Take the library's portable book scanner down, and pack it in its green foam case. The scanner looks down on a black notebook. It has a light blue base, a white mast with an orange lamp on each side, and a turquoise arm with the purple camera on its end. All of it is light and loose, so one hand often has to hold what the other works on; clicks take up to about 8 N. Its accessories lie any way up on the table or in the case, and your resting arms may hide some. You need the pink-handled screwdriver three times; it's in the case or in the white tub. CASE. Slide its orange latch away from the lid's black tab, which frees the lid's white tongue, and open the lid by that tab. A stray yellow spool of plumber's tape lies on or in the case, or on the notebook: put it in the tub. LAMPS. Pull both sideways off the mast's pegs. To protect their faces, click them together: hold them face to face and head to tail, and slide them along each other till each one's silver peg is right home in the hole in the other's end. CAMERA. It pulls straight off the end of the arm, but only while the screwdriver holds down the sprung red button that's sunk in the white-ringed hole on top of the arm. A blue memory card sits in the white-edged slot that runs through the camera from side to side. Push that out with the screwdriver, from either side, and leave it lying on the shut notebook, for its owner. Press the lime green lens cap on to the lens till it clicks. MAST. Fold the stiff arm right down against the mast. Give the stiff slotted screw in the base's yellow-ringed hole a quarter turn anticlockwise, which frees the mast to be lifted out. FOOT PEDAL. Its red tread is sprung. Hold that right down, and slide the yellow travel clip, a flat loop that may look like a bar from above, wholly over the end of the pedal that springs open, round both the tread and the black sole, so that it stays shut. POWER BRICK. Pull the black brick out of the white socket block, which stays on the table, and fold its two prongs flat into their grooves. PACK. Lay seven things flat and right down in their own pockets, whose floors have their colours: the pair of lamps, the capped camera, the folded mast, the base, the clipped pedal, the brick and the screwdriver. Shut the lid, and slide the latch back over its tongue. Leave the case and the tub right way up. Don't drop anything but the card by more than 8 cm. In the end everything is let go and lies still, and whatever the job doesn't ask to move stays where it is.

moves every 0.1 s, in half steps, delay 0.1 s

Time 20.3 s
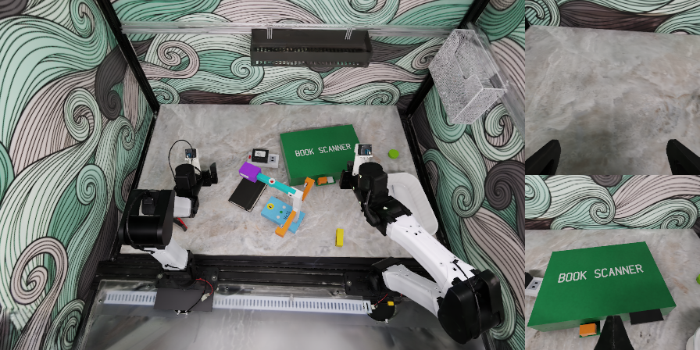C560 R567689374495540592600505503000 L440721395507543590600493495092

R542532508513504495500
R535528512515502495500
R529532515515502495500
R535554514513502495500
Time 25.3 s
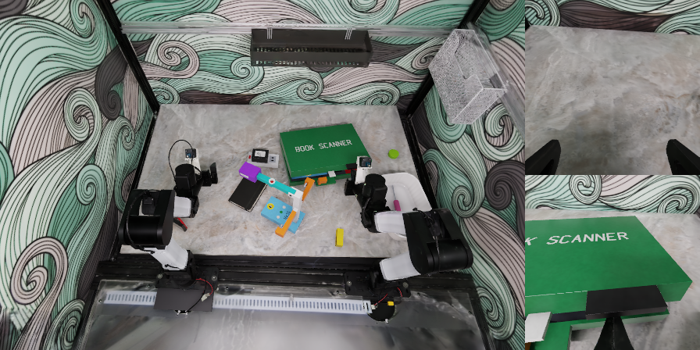C560 R579715384497539592600500503000 L440721395507543590600493495092

R486402554502498502500
R486398554
R486398554507498503500
R484400556509498502500
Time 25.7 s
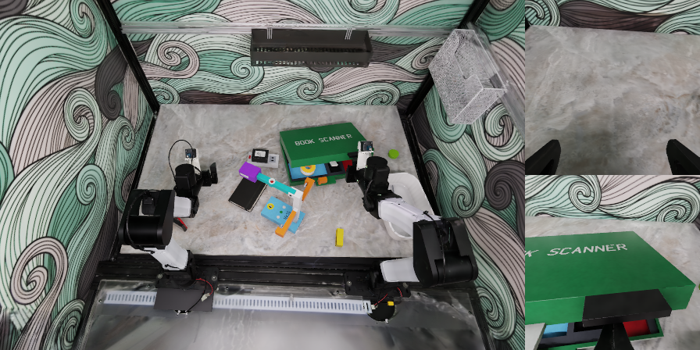C560 R578705390498542590600499503000 L440721395507543590600493495092

R484402558513498504500
R483406562515498503500
R482414568517498503500
R481416573517498503500
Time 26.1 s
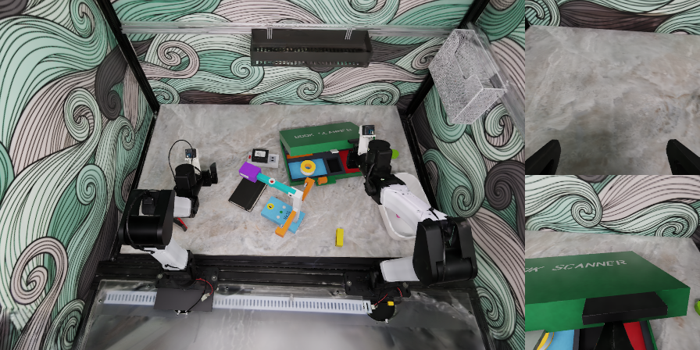C560 R577694398498541591600499503000 L440721395507543590600493495092

R480420577517498503500
R478424577517498503500
R478430579521498502500
R477434582525498503500
